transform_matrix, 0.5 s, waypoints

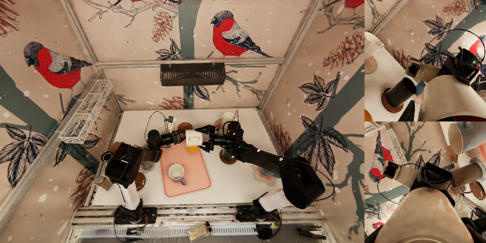R 306 -11 240, 23 97 -10, -38 -1 -93, 83. L 338 27 229, 19 -98 11, -66 -4 75, 25. Camera -124 59 873, 65 0 -76, -2 -100 -2
right matrix: 0.898 -0.377 0.228 0.306 -0.250 -0.009 0.968 -0.011 -0.363 -0.926 -0.102 0.240; gripper: 0.083
left matrix: 0.726 -0.662 0.186 0.338 0.211 -0.043 -0.977 0.027 0.654 0.748 0.109 0.229; gripper: 0.025

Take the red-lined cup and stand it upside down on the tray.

right matrix: 0.951 -0.273 0.142 0.283 -0.181 -0.121 0.976 -0.012 -0.250 -0.954 -0.165 0.224; gripper: 0.041
left matrix: 0.736 -0.646 0.203 0.339 0.084 -0.211 -0.974 0.085 0.672 0.733 -0.101 0.218; gripper: 0.028
